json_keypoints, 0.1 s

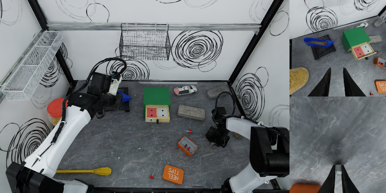R 267 -321 17, 6 -7 -100, -64 -77 2, 15. L 356 176 284, 66 -24 -71, -34 -94 0, 30. Camera -117 58 861, 64 -1 -76, 0 -100 1
{"right": {"points": [260.2, -312.5, 137.0, 278.2, -307.3, 17.2, 255.9, -334.3, 17.8]}, "left": {"points": [277.3, 205.6, 369.8, 347.7, 153.1, 284.3, 364.8, 199.9, 284.2]}}

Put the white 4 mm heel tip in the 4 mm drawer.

{"right": {"points": [260.9, -310.3, 137.8, 277.2, -306.4, 18.1, 259.7, -328.1, 18.3]}, "left": {"points": [277.3, 205.6, 369.8, 347.7, 153.0, 284.3, 364.9, 200.0, 284.2]}}
